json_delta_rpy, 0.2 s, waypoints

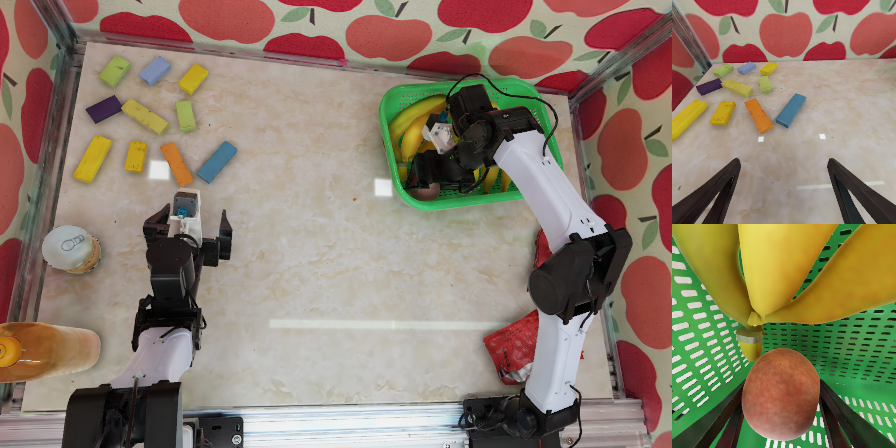R 450 -154 49, -5 21 -98, 7 -97 -22, 66. L 378 287 68, 88 -8 -46, -10 -99 -1, 89. Camera 149 194 849, 26 -19 -95, -5 -98 19

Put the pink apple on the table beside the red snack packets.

{"right": {"position": {"x": 0.2, "y": -0.9, "z": 7.0}, "rotation": {"roll": 0.2, "pitch": -0.7, "yaw": 0.1}, "grip": 0.29}, "left": {"position": {"x": 0.1, "y": 0.1, "z": 0.2}}}
